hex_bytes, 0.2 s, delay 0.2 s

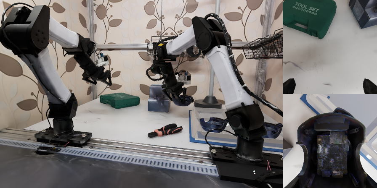R 179 185 839, 36 91 19, 47 0 -88, 76. L -199 104 868, 35 72 60, 86 0 -50, 96. Camera 287, 0 18 98, 100 0 0

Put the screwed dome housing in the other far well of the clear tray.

9138A48947BE7F98845D8800800800800800800000
